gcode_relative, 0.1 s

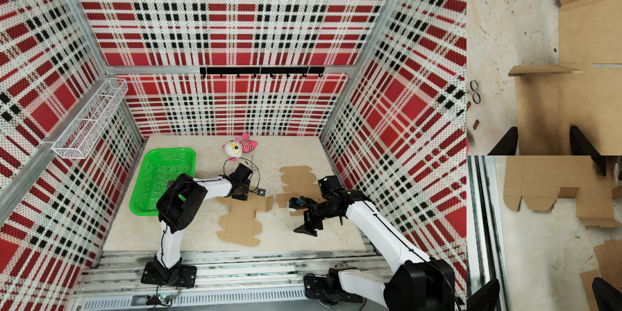R 206 -172 129, 5 57 -82, 100 -9 -1, 86. L 383 28 28, 44 -33 -84, -86 12 -50, 49. Camera -119 70 855, 66 3 -75, 7 -100 2

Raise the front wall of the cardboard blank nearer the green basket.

T1 G91 G1 X0.0 Y0.0 Z0.0 A0.0 B0.0 C0.0 S86.5
T2 G91 G1 X-7.4 Y1.4 Z-7.8 A1.0 B4.7 C-0.2 S50.1
